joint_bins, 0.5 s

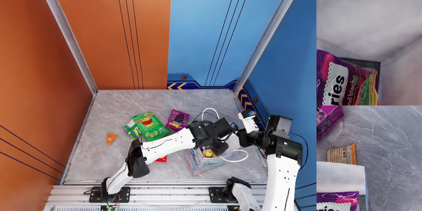R joints -23 50 67 -71 -26 -30, 212 -314 263, 66 19 -72, 28 -96 0, 2. L joints -72 128 135 -59 2 -9, 169 -237 216, 16 -59 -79, -91 -40 12, 10. Camera -138 51 879, 64 1 -77, 0 -100 -1

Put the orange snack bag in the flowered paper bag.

128 128 128 128 128 128 0 128 128 128 128 128 128 17
